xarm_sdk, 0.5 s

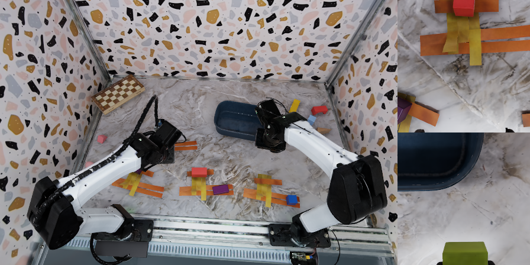R 305 -213 114, 29 -9 -95, -19 -98 3, 28. L 247 181 137, 48 6 -88, 5 -100 -5, 55. Camera -143 18 893, 54 3 -84, 3 -100 -2
right.set_servo_cartesian([304.9, -212.5, 113.5, 178.3, -17.8, -10.6])
right.set_gripper_position(266)
left.set_servo_cartesian([246.9, 181.1, 136.6, -176.9, -28.6, 1.3])
left.set_gripper_position(517)

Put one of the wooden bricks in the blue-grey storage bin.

right.set_servo_cartesian([385.9, -200.7, 121.7, 179.0, -18.8, -11.0])
right.set_gripper_position(162)
left.set_servo_cartesian([298.8, 180.2, 127.5, -179.4, -28.1, 1.4])
left.set_gripper_position(514)
